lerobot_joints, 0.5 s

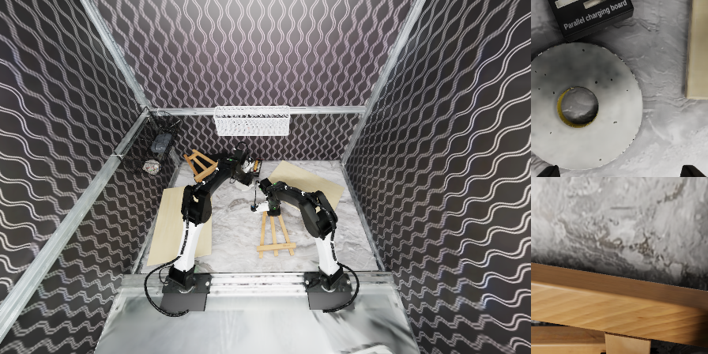R joints 35 119 85 -52 0 -60, 333 -73 31, 6 5 -100, 99 8 7, 18. L joints -23 136 123 -53 4 7, 514 78 95, 35 -21 -91, -51 -86 0, 71. Camera -128 -37 911, 63 0 -78, -1 -100 0
{"right_j1.pos": 35.0, "right_j2.pos": 119.5, "right_j3.pos": 85.5, "right_j4.pos": -51.9, "right_j5.pos": 0.3, "right_j6.pos": -60.4, "right_grip.pos": 19, "left_j1.pos": -22.7, "left_j2.pos": 136.4, "left_j3.pos": 123.2, "left_j4.pos": -53.1, "left_j5.pos": 3.5, "left_j6.pos": 6.9, "left_grip.pos": 76}

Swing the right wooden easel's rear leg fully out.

{"right_j1.pos": 34.7, "right_j2.pos": 118.6, "right_j3.pos": 85.6, "right_j4.pos": -53.0, "right_j5.pos": 1.5, "right_j6.pos": -59.2, "right_grip.pos": 47, "left_j1.pos": -23.0, "left_j2.pos": 139.6, "left_j3.pos": 122.8, "left_j4.pos": -49.1, "left_j5.pos": 3.1, "left_j6.pos": 6.5, "left_grip.pos": 76}
